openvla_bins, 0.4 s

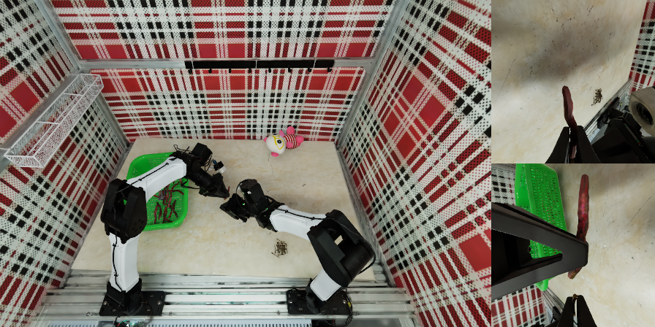R -83 167 855, -77 10 64, 56 60 57, 2. L -79 123 889, 68 57 46, 71 -36 -61, 6. Camera 878, 0 -64 -77

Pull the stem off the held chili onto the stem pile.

179 145 110 121 129 100 0 86 119 126 132 104 139 9
